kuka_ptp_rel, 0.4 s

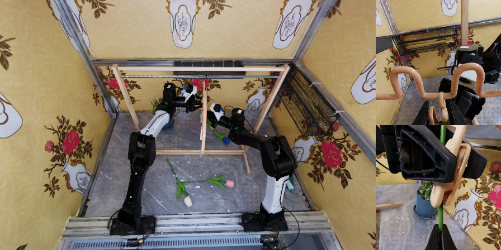R joints 16 114 71 44 -42 -13, 496 -51 243, 55 84 -1, 81 -53 24, 4. L joints -19 137 125 14 75 6, 497 -37 319, -7 -100 0, -99 7 -14, 24. Camera -129 62 894, 64 -2 -77, -2 -100 1

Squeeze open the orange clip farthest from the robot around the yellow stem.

R: PTP_REL {A1 -0.06, A2 -0.51, A3 -0.21, A4 -0.86, A5 -0.42, A6 0.31}
R: GRIP(0.0)
L: PTP_REL {A1 0.08, A2 0.69, A3 1.25, A4 -0.09, A5 -0.13, A6 -0.26}
L: GRIP(24.3)
